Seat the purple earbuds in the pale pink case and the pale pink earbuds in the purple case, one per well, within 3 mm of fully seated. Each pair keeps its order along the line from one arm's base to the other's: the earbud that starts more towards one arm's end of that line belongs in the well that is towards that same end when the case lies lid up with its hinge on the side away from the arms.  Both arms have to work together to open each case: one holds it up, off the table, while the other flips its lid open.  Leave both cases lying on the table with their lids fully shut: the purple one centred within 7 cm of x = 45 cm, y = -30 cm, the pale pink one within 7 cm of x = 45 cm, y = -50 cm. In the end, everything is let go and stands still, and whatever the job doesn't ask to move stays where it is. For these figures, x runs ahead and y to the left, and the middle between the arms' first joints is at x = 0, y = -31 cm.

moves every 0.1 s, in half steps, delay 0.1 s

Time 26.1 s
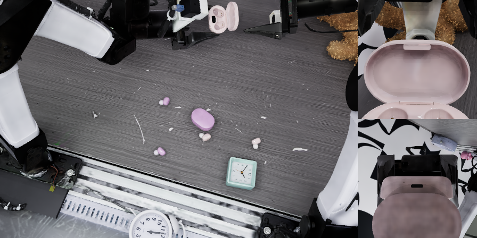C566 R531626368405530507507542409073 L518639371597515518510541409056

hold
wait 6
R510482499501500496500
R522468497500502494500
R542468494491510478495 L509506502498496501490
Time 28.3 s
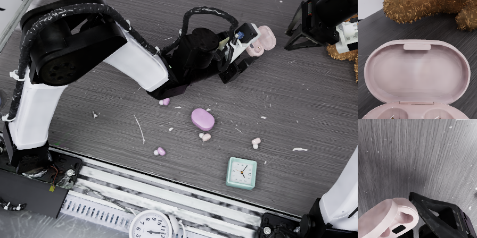C566 R558640359462592503478494403034 L544659367579528555552517417056

R575552471461532439500 L550530529474442491490
R563546475466526450500 L545534526475442493490
R553542482471520461500 L540538523475444495490
R540528488481514470500 L525542520478450496490
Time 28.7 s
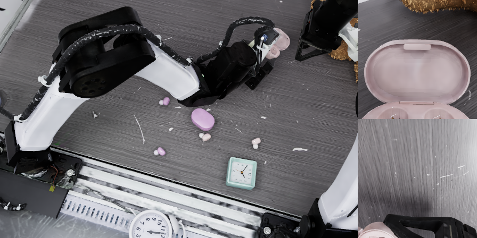C566 R565646356482598494464488407034 L555665369565533569571506430056

R529518491485508479500 L510544518480456498490
R521512494489506484500 L494542516485466500490
R517512495490504488500 L491536517491474498490
R515512495491502490500 L491526513496482499490
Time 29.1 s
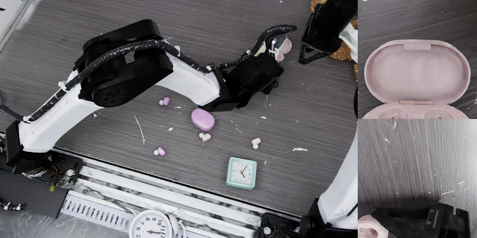C566 R567646356487599492461488409034 L556673369553540575581502442056

R515512495491502490500 L497516511499488496490
R511510495491500492500 L503502510501492496490
R507506496494500495500 L505494509503494495490
R503502497 L505494509503494495490
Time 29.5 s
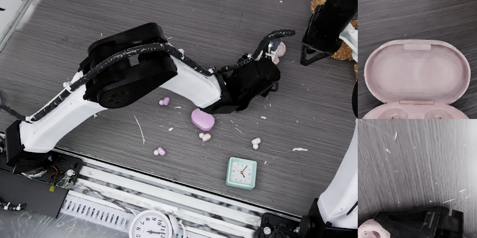C566 R568648356490599489460486410034 L555676370551541576583501444056

L505494509503494495490
L505494509503494495490
L505494509501494496490
L504494507
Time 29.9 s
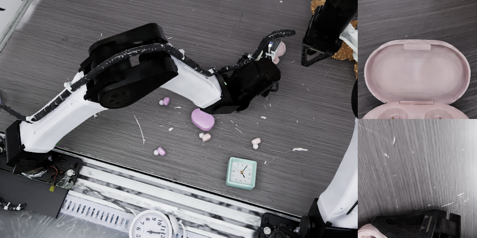C566 R568648355491599488460486410034 L555676370550540577584501445056

L501494504
L501494502
L501494502
L502494501
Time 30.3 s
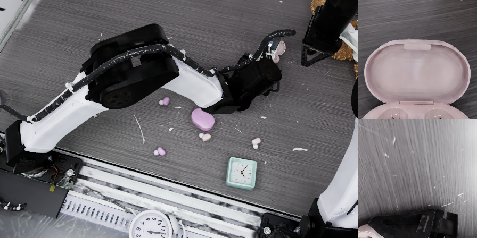C566 R568648355491599488460486410034 L556675371550539578584500446056

hold
hold
hold
hold
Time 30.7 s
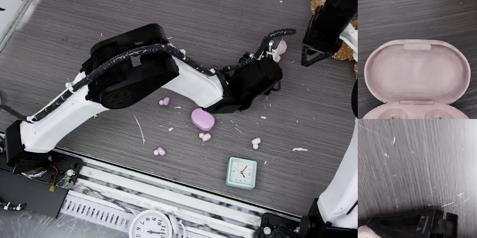C566 R568648355491599488460486410034 L556675371549539578584500446056

hold
hold
hold
L500496500502500499519
L500496500502502499519
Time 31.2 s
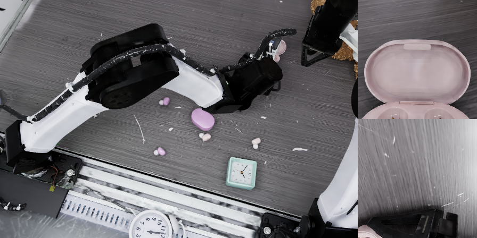C566 R568648355491599488460486410034 L556675371549540577584500446056

L500496500502500499517
L500494500
L493486490
L487476479
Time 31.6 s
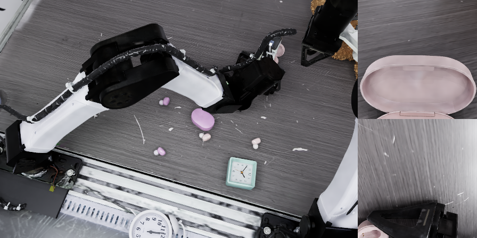C566 R568648355491599488460486410034 L556675371549539578585500447073

L476462463
L471444452
L469434451499502498500
L466432456498502501500
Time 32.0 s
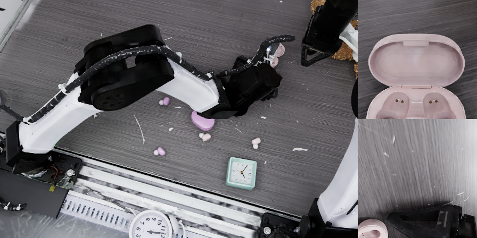C566 R568648355491599488460486410034 L552671364550540577584501445073

L437444471493506512460
L409458482487512525460
L379470495482518537478
L371478501477524542500
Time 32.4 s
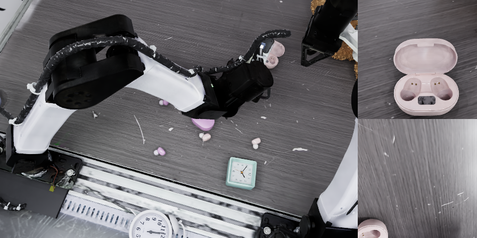C566 R568648355491599488460486410034 L542662360550546574581505442034

L361488509475528547500
L359500503473532550500
R482502489500494500500 L357510491470536553500
R463504480498486499500 L357514484469538555500
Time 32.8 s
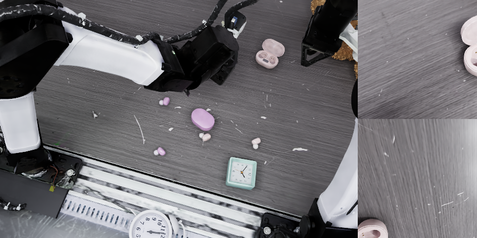C566 R568648355491599489460486410034 L520655365546561565575513435033

R430508461498474499500 L354514481469538555500
R405504447499466498500 L351516478467538556500
R389496437504458499500 L348518473465538557500
R385492437508456500500 L347518471465540557500
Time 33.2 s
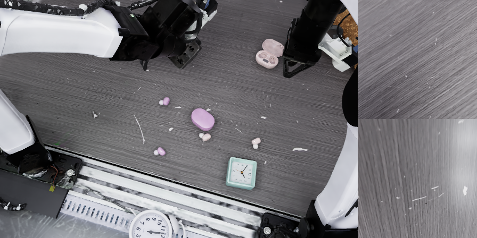C566 R553652348493598482475480405034 L499652369537576553562521425033

R383496437508454500500 L347514469462540555500
R383502437506454500500 L351504472464540553500
R383506437506454498500 L358492474464540548500
R384506435506456498500 L362488473466540546500
